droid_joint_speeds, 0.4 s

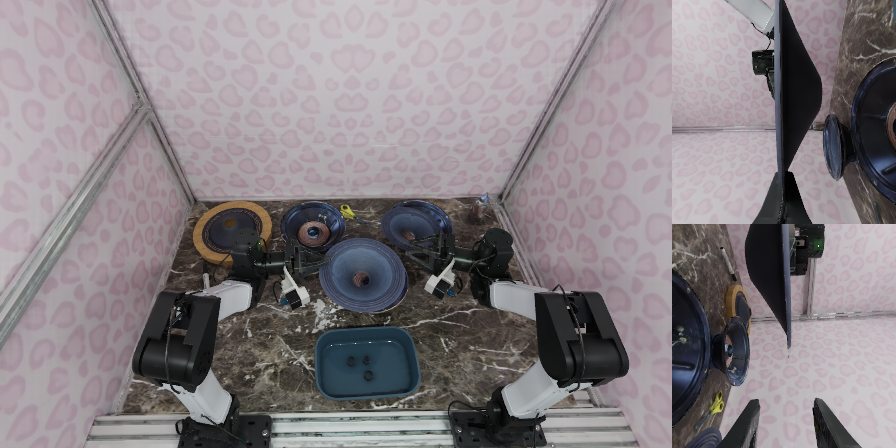R joints 1 94 41 51 -73 -89, 355 -136 233, 27 96 -1, 5 0 100, 36. L joints -10 95 44 51 77 91, 324 81 235, 5 -100 0, -1 0 -100, 2. Camera -118 65 906, 64 -1 -77, -2 -100 0

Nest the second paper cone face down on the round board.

[-0.06, -0.26, 0.07, -0.75, 0.49, 0.61, 0.57, 0.06, -0.07, -0.12, 0.04, -0.39, 0.01, 1.00]
